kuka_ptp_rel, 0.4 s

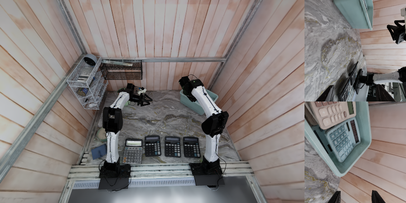R joints 18 119 127 -86 51 -13, 441 -304 263, 34 -70 -63, 26 -57 78, 39. L joints -9 129 113 -55 71 -11, 449 70 192, -4 -94 -33, -18 -31 93, 54. Camera -120 66 893, 63 -2 -78, -3 -100 0

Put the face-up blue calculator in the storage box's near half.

R: PTP_REL {A1 -0.01, A2 0.06, A3 0.02, A4 0.02, A5 0.00, A6 0.01}
R: GRIP(38.9)
L: GRIP(54.4)
